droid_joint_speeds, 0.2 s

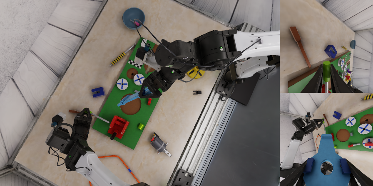R joints 34 94 98 -53 -17 59, 333 -20 286, 36 60 -72, -18 -71 -68, 82. L joints -3 132 105 -33 40 -22, 537 168 87, 35 -66 -66, -1 -71 71, 16. Camera 318 72 845, 6 -12 -99, -89 -46 0

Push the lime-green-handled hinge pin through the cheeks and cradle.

[-0.10, 0.00, -0.39, 0.52, -0.35, -0.67, 0.56, 0.00, 0.00, 0.00, -0.01, 0.00, 0.00, 1.00]
